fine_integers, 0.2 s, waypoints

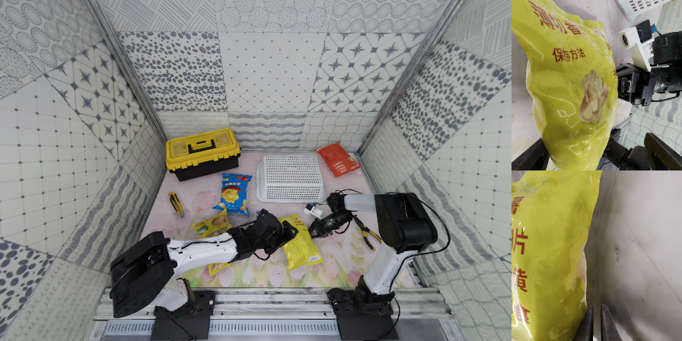R 228 -165 18, -27 72 -64, 19 -61 -77, 6. L 194 -58 105, 26 -72 -64, 23 -60 77, 91. Camera -41 61 799, 63 0 -78, 0 -100 0
22821,-16482,1770,-22387,-3647,2047,636,19372,-5794,10494,22385,4058,1782,9052

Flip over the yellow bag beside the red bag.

22711,-16134,2021,-22159,-3728,2110,612,19644,-6367,11349,21985,3955,1872,9154
